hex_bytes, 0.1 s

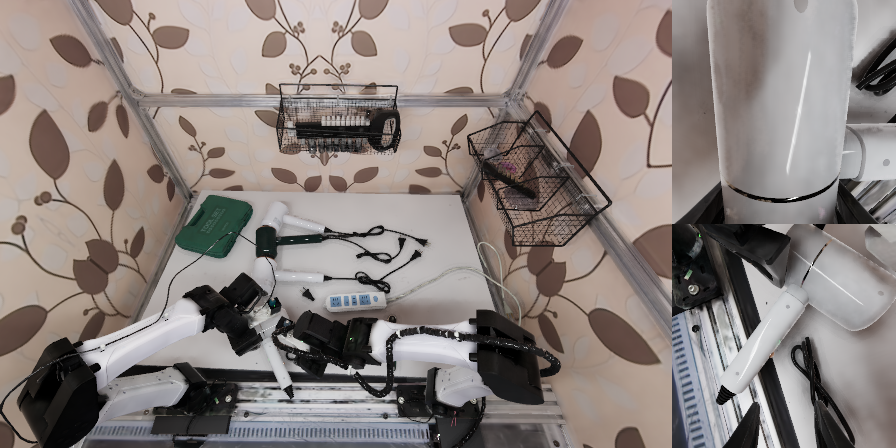R -93 774 209, -57 82 11, 36 13 92, 37. L -241 816 269, 12 99 6, 54 -2 -84, 67. Camera 878, -1 78 63, 100 1 0

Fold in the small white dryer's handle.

81379F7FF76E80C956BC57F67FA7FE8057FF7F5B87
